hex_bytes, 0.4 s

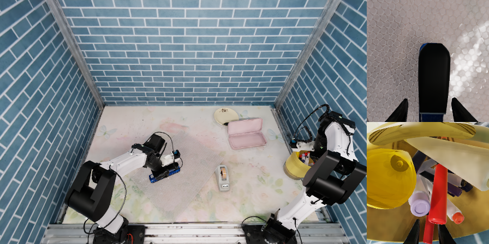R 593 737 394, 30 95 -12, 55 -7 83, 23. L -91 846 397, 30 94 14, 44 -1 -90, 57. Camera 887, 0 77 64, 100 0 0

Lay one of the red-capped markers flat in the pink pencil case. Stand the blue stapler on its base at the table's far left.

8027F68018098047FCFE48038018047FD8077EFA23
